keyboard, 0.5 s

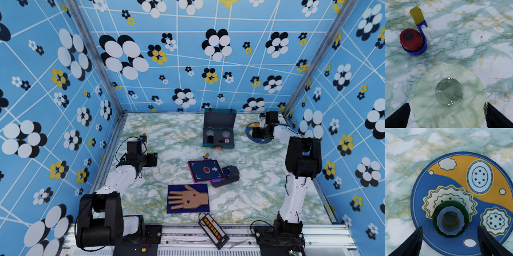R 410 844 649, 1 85 53, 100 0 -1, 69. L -240 795 462, 3 76 65, 100 0 -5, 91. Camera 883, 0 77 64, 100 0 0

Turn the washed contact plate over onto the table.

R> f8 w6 x1 L> r17 s10
